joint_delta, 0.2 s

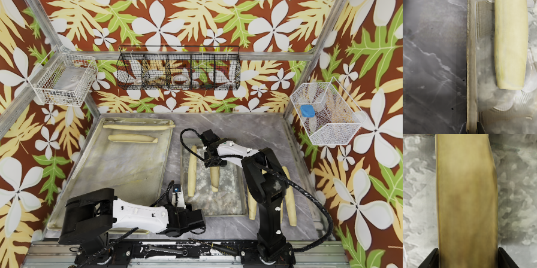R joints 28 114 76 -34 10 25, 386 -124 31, 32 -3 -95, 1 -100 3, 47. L joints -77 102 49 -26 -42 -78, 178 27 32, 68 0 -74, 7 -100 5, 8. Camera -118 -57 881, 63 0 -78, 0 -100 0

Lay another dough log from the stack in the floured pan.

R503524513463496484454 L504502492479498491492
